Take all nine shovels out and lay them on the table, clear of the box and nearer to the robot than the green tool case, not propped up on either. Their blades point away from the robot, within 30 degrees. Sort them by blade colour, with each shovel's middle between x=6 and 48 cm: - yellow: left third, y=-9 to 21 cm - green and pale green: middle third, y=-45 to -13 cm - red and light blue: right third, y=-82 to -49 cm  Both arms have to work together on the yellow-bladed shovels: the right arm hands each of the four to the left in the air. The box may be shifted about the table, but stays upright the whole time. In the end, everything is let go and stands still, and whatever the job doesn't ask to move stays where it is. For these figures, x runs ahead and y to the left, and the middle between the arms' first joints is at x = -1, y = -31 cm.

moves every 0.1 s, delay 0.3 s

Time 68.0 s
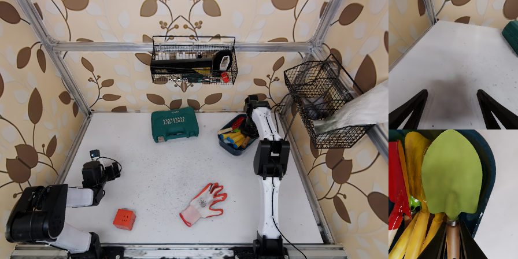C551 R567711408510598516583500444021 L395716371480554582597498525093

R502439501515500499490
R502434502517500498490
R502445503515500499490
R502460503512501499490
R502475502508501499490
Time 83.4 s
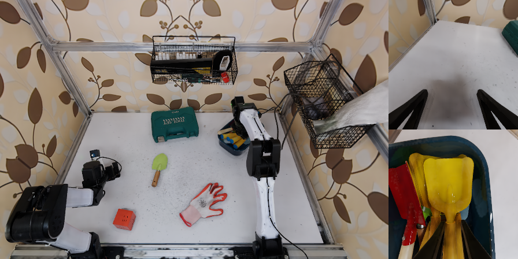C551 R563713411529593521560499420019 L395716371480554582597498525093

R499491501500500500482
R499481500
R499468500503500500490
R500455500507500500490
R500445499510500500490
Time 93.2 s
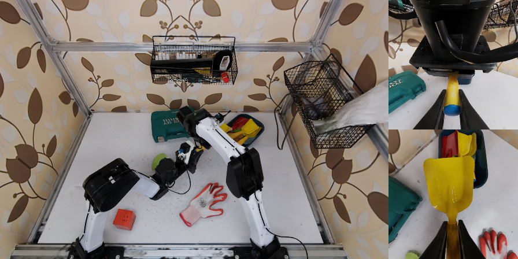C551 R517691387539584538568502427018 L505690377569499572572499431024

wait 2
R500500500500500500514
R500500500500500500514
R500500500500500500512
L499497500
L499496500
L499495500
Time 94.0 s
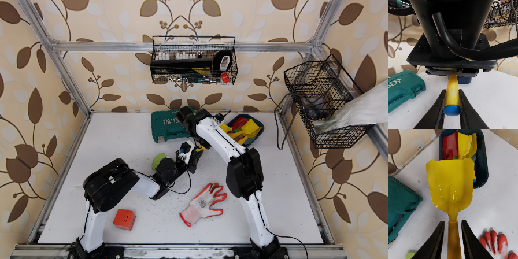C551 R517691388538584539568503427031 L506691377570501572572499430024

R497491495 L499495499
R493482491 L499495500
R493472490 L499496500
R497469488 L499496500
R508481494497503500500 L489498499500498499490
R517494499496504501500 L477500498499496500490
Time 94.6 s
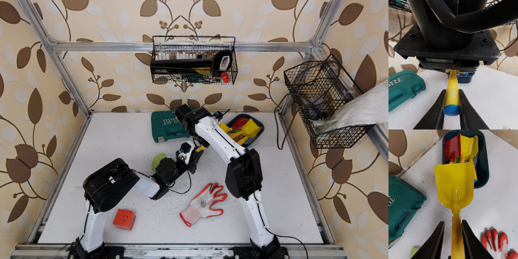C551 R514685387536583542569507428031 L506691377570500572572499430024

R521503503496504502500 L452504497496492501490
R522504508497504504500 L430502498495487502490
R525505514499505507500 L416493499495484500490
R526506518500504508500 L413490499496483499490
R526505522502504510506 L413493498496483500490
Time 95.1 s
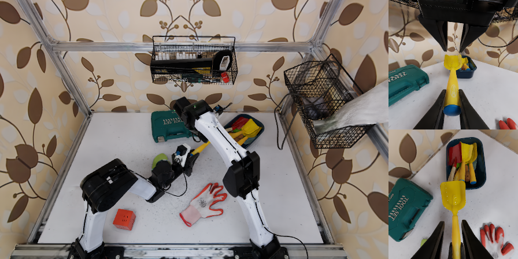C551 R517679389535584541566509425031 L491696375564507577577498436024

R526500526504504512506 L414500497494483501490
R525500526505504513505 L415504496493483502490
R524502525504503514500 L416509494491484503490
R522507524503503514500 L417513492490485504490
R520508524504503514500 L418517491488486504490
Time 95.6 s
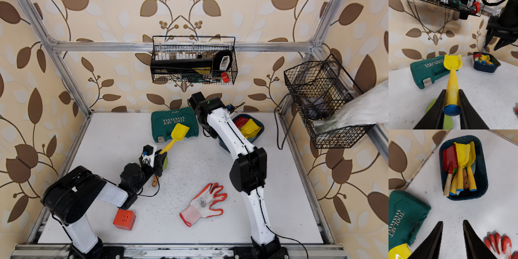C551 R527684397530587539559515421037 L458693376545511589590495456024

R518512523503503513500 L420520490488487504490
R517517521502502512500 L422523489487488505490
R514518520502502511500 L424525487486489505490
R513523519501502510500 L425525487485490505490
R512524518500502510505 L427524486486491504490
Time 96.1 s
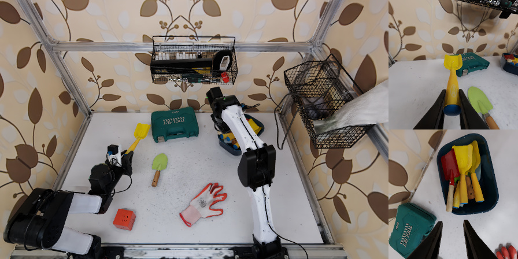C551 R537688407520589541550527418037 L416694375517519597599494484024

R512526517500501509505 L429522488486491504490
R511524514499501508500 L437516492488493503490
R510521512499501507500 L443513495490494503490
R508518511500501507500 L455515495490496502490
R508516511500501506500 L464516495491497502490
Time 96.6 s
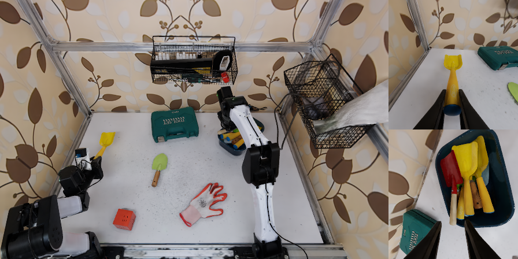C551 R541693412514590541544532416042 L385698371496531595600496505024

R507513510501500505500 L478513496493500501490
R506513507500500505500 L487509497495501501490
R505511506500500504500 L494507498496502501490
R505511505499500504500 L497505498496502500490
R505511503499500503500 L498505498497501500490
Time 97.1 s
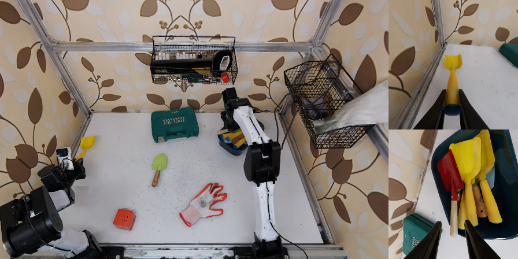C551 R544697415510590542541535416042 L369701370488537592599499514024

R505510503 L499505498497501500490
R504506503 L501505498
R504506502 L501505498
R504506502 L500505498
R504506501 L500505498
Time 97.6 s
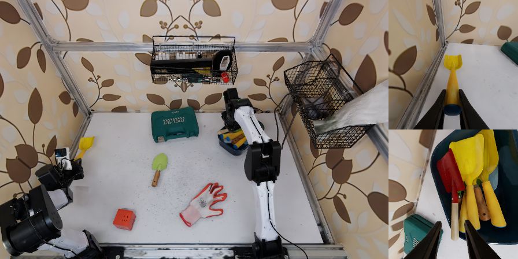C551 R544698416508591542541535416042 L368701370488538592599499513024

R504507501 L500504499
R502506500 L500502499
R500503500
R499502500
R499502499
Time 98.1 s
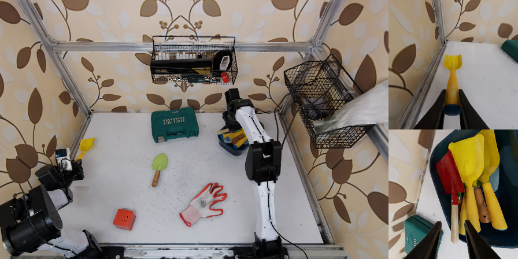C551 R545700416507591541540536415042 L368703370489540591599499513024

hold
hold
hold
hold
R500502501499500500486 L500509496
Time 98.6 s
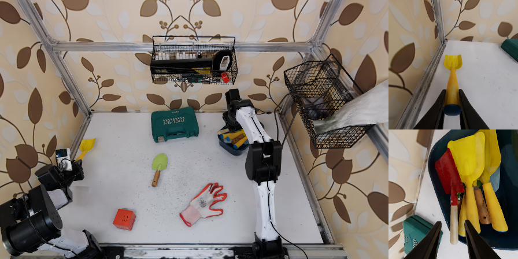C551 R545700416507591541540535415042 L368703370489540591599499512024

R500505501498500500486 L499519491
R500507502497500500492 L500526488
R499506502 L503530486
L504517491502501501490
R500498500499500500500 L503509495504501502490
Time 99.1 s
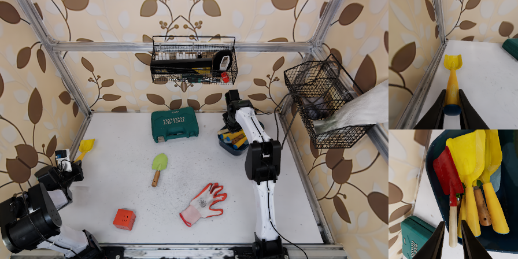C551 R545703416507592539540533415029 L367707368489541590599498513024

R500498501 L503509496504501502490
R500498501 L504509496502501502490
R500498501 L504510495
R500497501 L505511494
R500497502 L505513493
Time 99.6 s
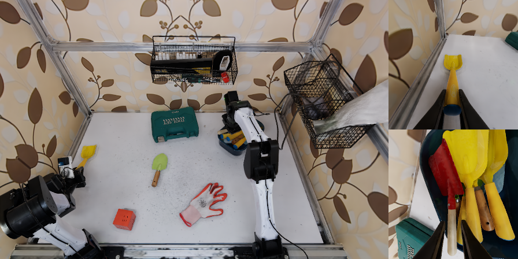C551 R545706417507592538540532414029 L367713366489540591599499513024

R500496502 L505513493
R500497503 L505515492
R500497503 L505517491
R500497504 L505519490498500498490
R500495504 L506518490497499498490
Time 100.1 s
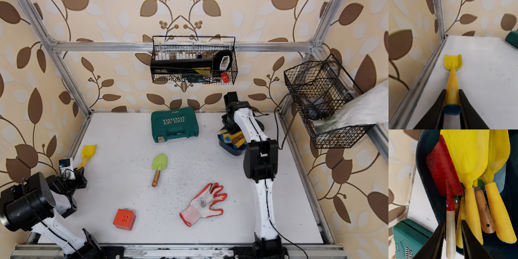C551 R545707417507593537540531414029 L367714367489537592599501512024

R501494504 L506517490496499497490
R500493504 L506516490495499497490
R500493504 L506516490494499497490
R500494503 L506516490494499497490
R501497501 L506516490494499497490
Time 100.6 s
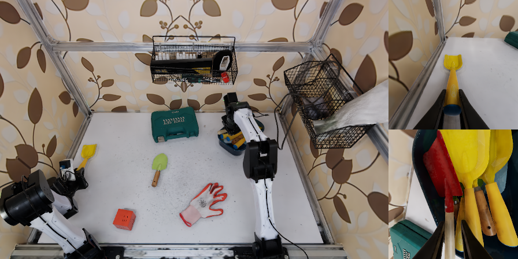C551 R545708417507593536540531414029 L367715367489534593599502511024

L506516491495499496490
L505516492495499496490
L504515493494499496490
L503514495494499496490
L503514495494499496490
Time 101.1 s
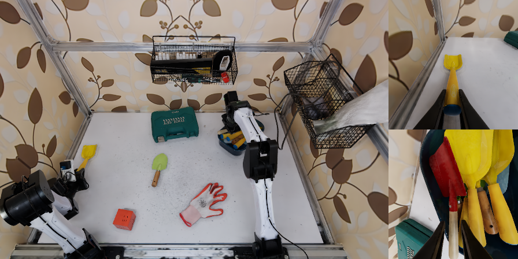C551 R545706418507592538540532414029 L368715366489534594599502511024

L503512495495499496490
L503512495495499497490
L503512496496499497490
L502511496496499497490
L501509496496499497490
L500508497497499498490
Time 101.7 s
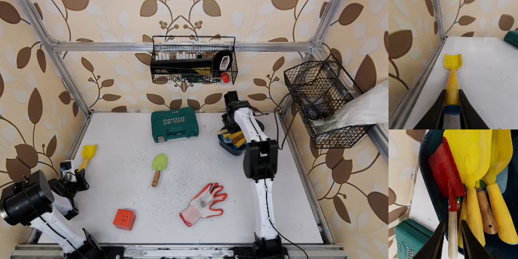C551 R545706418507592538540532414029 L368716365489535593599502511024

L501507498497500498490
L501505499
L501504499
L501502500
hold
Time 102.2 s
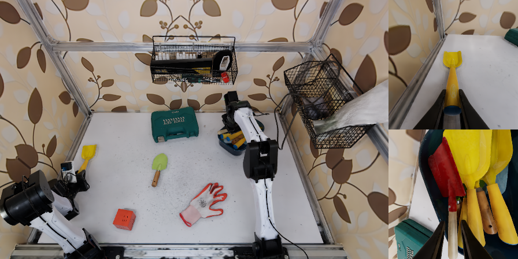C551 R545706418507592538540532414029 L368718364489537592599500512024

hold
L499497501
L499496502
L500495502
L500495503503501501490
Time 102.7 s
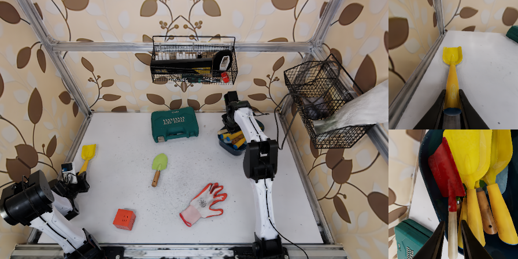C551 R545706418507592538540532414029 L368719364489540591599499512024

L499494503503500501490
R500502502 L499494503503500502490
R500505504 L499494502503500502490
R500508504 L498494502503500502490
R500510504 L499495501
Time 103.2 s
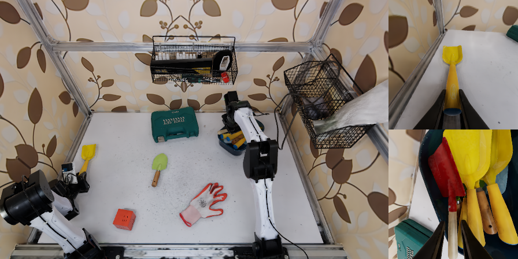C551 R545706418507592538540532414029 L368720364489540591599499512024

R500507503 L499496502
R500506504 L499496502
R500505506 L499496501
R500504506 L499496501
R500506506 L499496501
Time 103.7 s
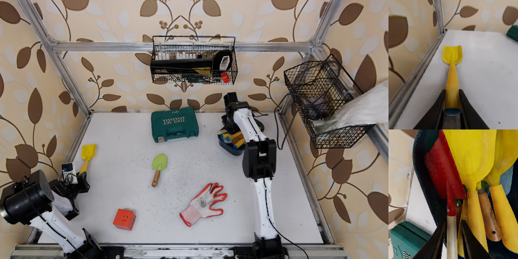C551 R545709419507593536540530414029 L368720364489540591599499512024

R500507506 L499496502
R500506505 L499496502
R500505503 L498496502
R499503502 L498496501
R499502501 L498496502
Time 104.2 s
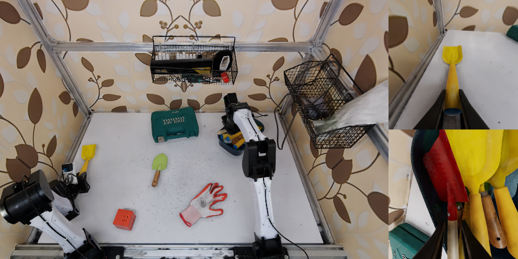C551 R545711420507593537540531414029 L368720364489540591599499512024

R499502501 L499496502
R499502501 L499496502
R499502501 L499496502
R499502501 L498496501
R500503500 L499496501
R500503499 L499496501
L499496502
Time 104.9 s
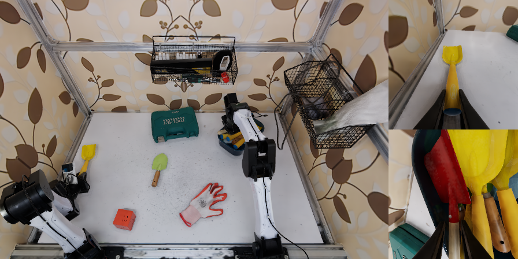C551 R545711421507592538540532414029 L368720364489540591599499512024

R500502498 L499496501
L499496501
L499496502
L499497501
R500500499499500500471 L499497501501500501524
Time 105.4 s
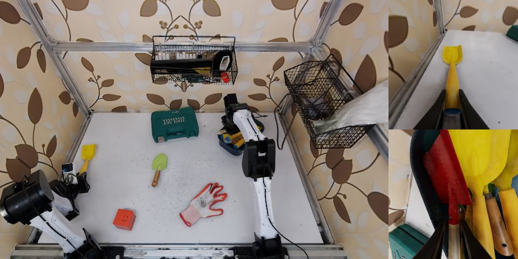C551 R545712421507592538540532414029 L368720364489540591599499512024

R500500499499500500471 L499496501501500501524
R500500499499500500484 L499497501501500501520
R500500499499500500484 L500497501
R500491499502500501484 L500484502
R500483500505500501490 L500471502
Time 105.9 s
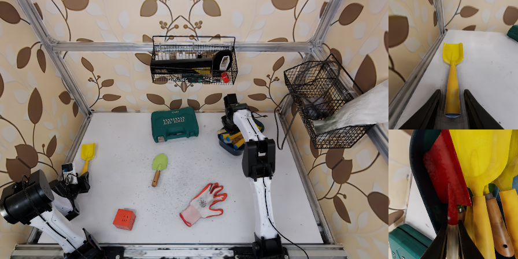C551 R545712421507592538540532414017 L368720363489540591599499513046

R500473500509500501490 L499456502
R500463500512500501490 L499453501
R500452502515500502490 L500461500497500497500
R499441508519500502490 L502472498494500495500
R499442512520500502490 L503486497493501494500
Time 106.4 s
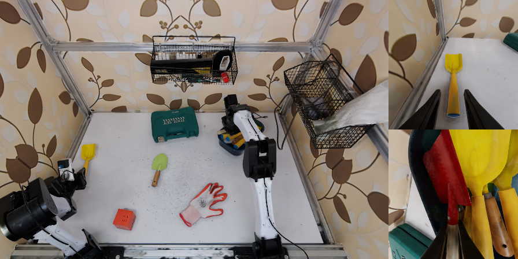C551 R545712419507592539540533415017 L367705364487534593599503513046

R498447513518500502490 L503493497493501494500
R499460512514500501490 L503500498494501495500
R499470509511500501490 L503501500496501496500
R500474507509500500490 L502499501
R500474506509500500490 L500496502
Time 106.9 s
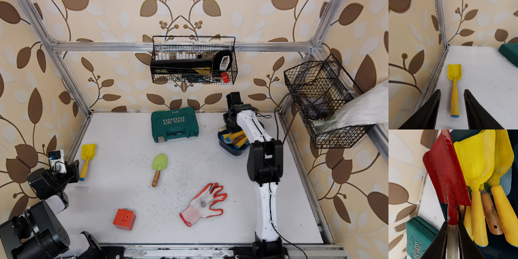C551 R545702419505587549539543419017 L367696364487537592599501513046

R500472507509500500490 L499493503
R501472507509500501490 L499492504
R501473507508500500490 L499492504
R500480505506500500490 L500494502
R500492503503500500490 L501497501
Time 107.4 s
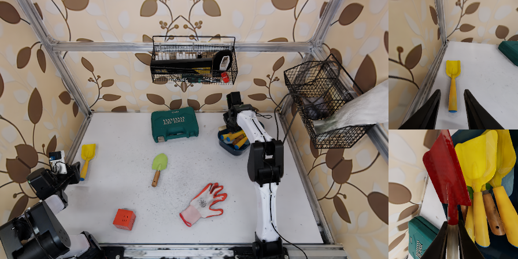C551 R545700420505586551539545420017 L368697363488540591599499514046

L502499500
R501504500
R501504500
R501504499
R501504499
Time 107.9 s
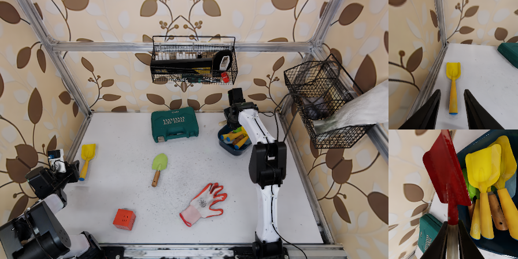C551 R545694421504583556539550423017 L368695364488539591599499513046

R500504499
R500504499
R500504499
R501504499
R501503500
R501503500
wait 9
R500493487499496501490
R500485473498491502490
R499470448497484504490
R498447433500479507490
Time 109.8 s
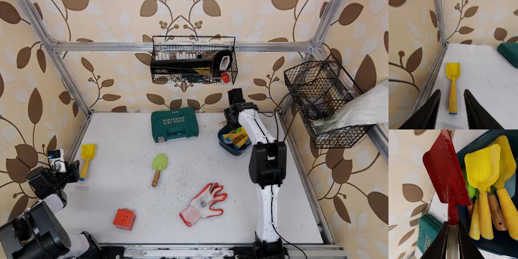C551 R545695421504583555540549423017 L368695364489539591599499513046

R497442421501473509490
R494451415500469510490
R492476409497467510490
R489495405494465510490
R488512406493464511490
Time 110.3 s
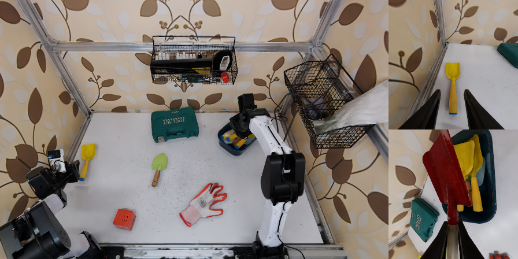C551 R549684392488586550556547432017 L368695364489539591599499513046

R487520410494463512490
R486534420496464512490
R485545428496465513490
R485547443498467513490
R486544456500469512490
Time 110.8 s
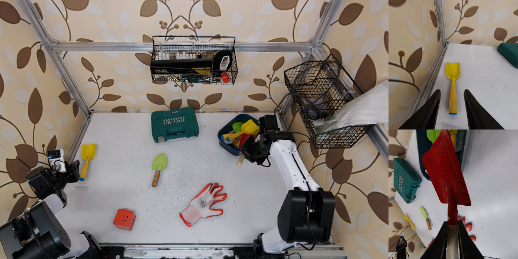C551 R550695357465589530574546451017 L368695364489539591599499513046

R487533474504477511490
R488530486505485509490
R489523496505492508490
R490518501505496507490
R491513504505498507490
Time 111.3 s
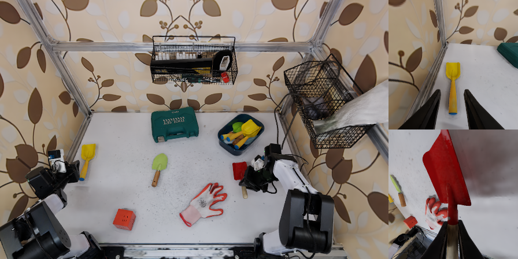C551 R548714341453587512582548469017 L368695364489539591599499513046

R491511503504498507490
R491505502502499507490
R491500501501499507490
R492498498499500506490
R492498495499500506490
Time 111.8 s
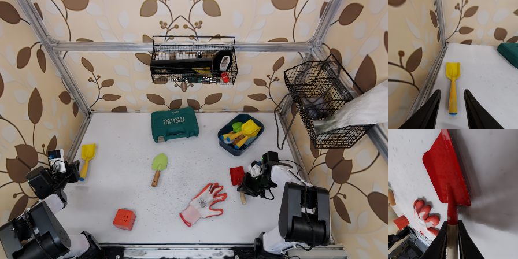C551 R548720342452586515582550474017 L368695364489539591599499513046

R492498495498500506518
R492498494498500506518
R493497495498500505515
R494498495498500504500
R496499497499500503500
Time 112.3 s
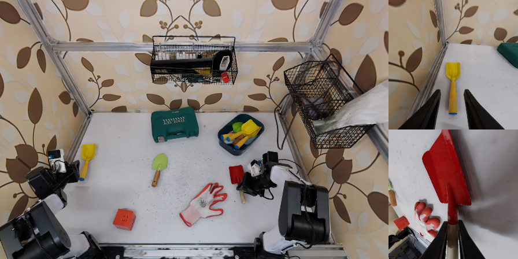C551 R548721343451585516582552475033 L368695364489539591599499513046

R498499497
R499500498
hold
hold
hold
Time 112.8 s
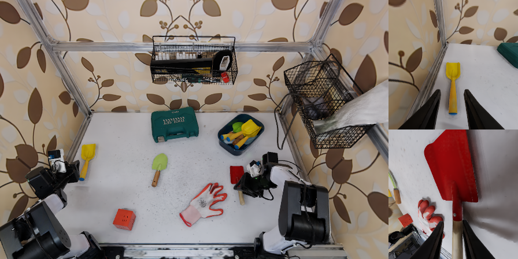C551 R546720342447584516580555475033 L368695364489539591599499513046

R505490498
R509481497
R508461500
R505443507503499499500
R503438515503502496500
R502444517501507494500
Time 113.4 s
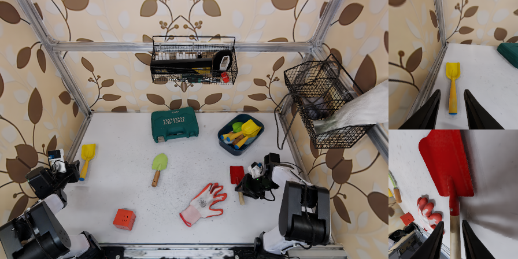C551 R548717340447584513579555471033 L368695364489539591599499513046

R504459529498513490500
R506470544497517487500
R511482564498523483506
R515492578498528480506
R518498586499531478505
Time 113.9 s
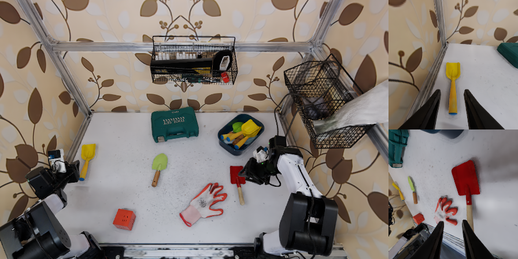C551 R548697351453586521579552468033 L368695364489539591599499513046

R519497592502532477500
R521497593504533477500
R522496591505533476500
R520500579504531478500
R519503566503528480500
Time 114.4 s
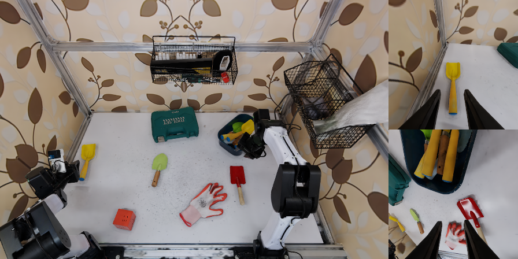C551 R551696382479594526575533443039 L368695364489539591599499513046

R517509547501523483500
R516514536500519485500
R513513522500515487500
R510510515501512489500
R507503508501508491500
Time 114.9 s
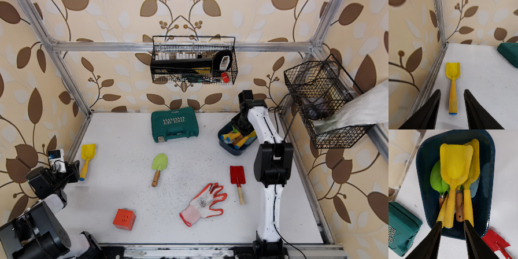C551 R555700409504595531561522424039 L368695364489539591599499513046

R505496508503505492500
R504494507504504493500
R503495506503503494500
R502495506503502494500
R502495506503502494500
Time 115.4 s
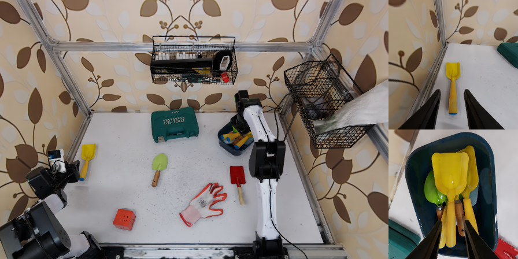C551 R557704412511595528556517419039 L368695364489539591599499513046

R502496506503502495500
R502498505502501497500
R503500504
R502500503
R501500502
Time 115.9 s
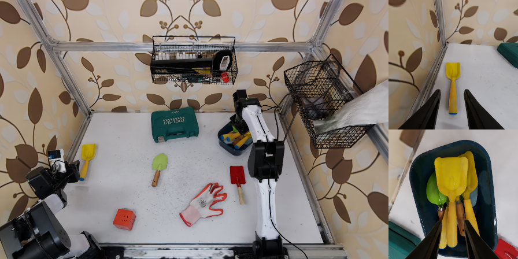C551 R557703412516594529555516418039 L368695364489539591599499513046

R501499502
hold
R500504503501500500495
R501509503501500500495
R501513503
R501516501
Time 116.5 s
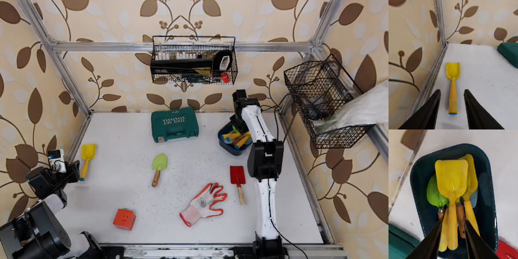C551 R557703414517594530555517418037 L368695364489539591599499513046

R501513499
R502513499
R503515499
R503516499
R503516498
